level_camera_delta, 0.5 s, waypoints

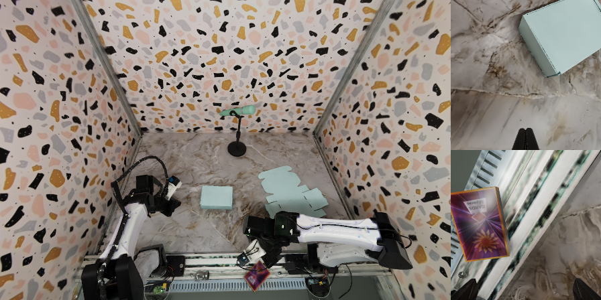R 142 780 161, -17 98 -11, -53 0 85, 83. L -192 768 342, 49 79 36, 81 -26 -52, 0. Camera 868, 2 76 65, 100 -2 0

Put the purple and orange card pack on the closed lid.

R490480461512490493501 L502501498499501498500
